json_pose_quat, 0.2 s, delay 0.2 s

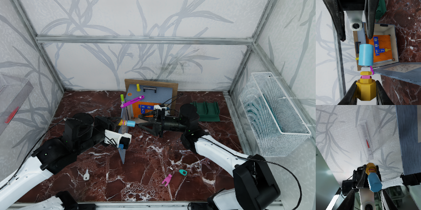R 264 6 321, 9 100 2, -27 5 -96, 37. L 256 96 322, 75 -53 -40, -37 16 -91, 27. Camera -151 -43 902, 65 -2 -76, -1 -100 2
{"right": {"position": [0.264, 0.006, 0.321], "rotation": [0.712, -0.688, 0.127, 0.064], "gripper": 0.037}, "left": {"position": [0.256, 0.096, 0.322], "rotation": [0.232, -0.415, 0.726, -0.497], "gripper": 0.027}}

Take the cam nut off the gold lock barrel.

{"right": {"position": [0.252, -0.012, 0.329], "rotation": [0.728, -0.675, 0.091, 0.079], "gripper": 0.038}, "left": {"position": [0.260, 0.088, 0.334], "rotation": [0.244, -0.416, 0.704, -0.521], "gripper": 0.000}}
